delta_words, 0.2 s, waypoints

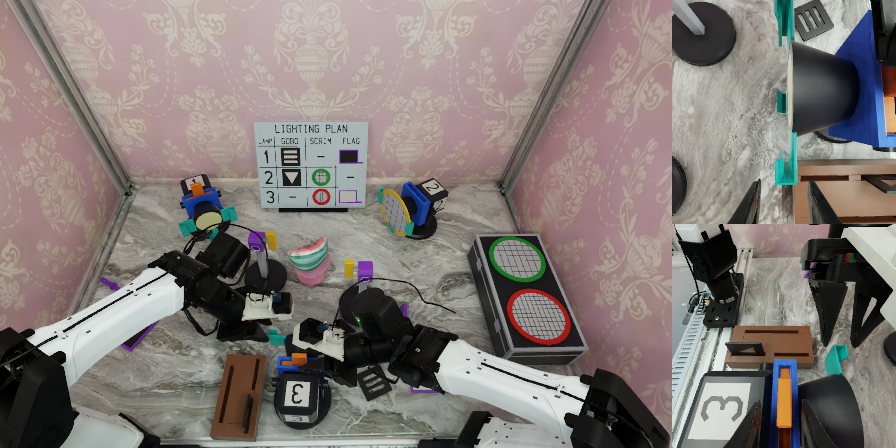R -48 721 269, -86 51 2, 3 1 100, 28. L -135 752 341, 50 86 -3, -4 -1 -100, 33. Camera 879, 1 77 63, 100 -1 0

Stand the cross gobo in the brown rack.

R left 8 down 1 away 3 tipleft 1 close 1 L right 0 tipaway 0 close 1
